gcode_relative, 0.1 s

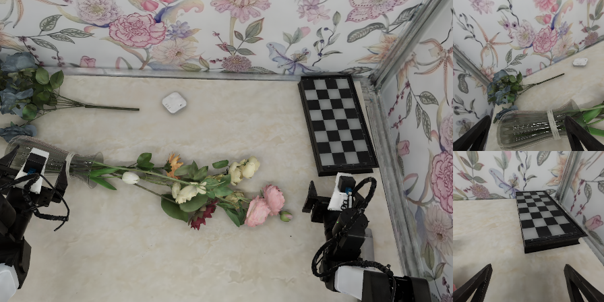R 362 -351 82, 94 -12 -32, -12 -99 2, 95. L 379 324 188, 98 -10 -19, -17 -90 -41, 95. Camera 1 -12 989, 45 -8 -89, -2 -100 8

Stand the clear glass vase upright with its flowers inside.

T1 G91 G1 X-1.7 Y-9.3 Z0.0 A0.0 B0.0 C-1.4 S94.6
T2 G91 G1 X4.0 Y-1.9 Z4.5 A3.4 B3.2 C-3.4 S94.6
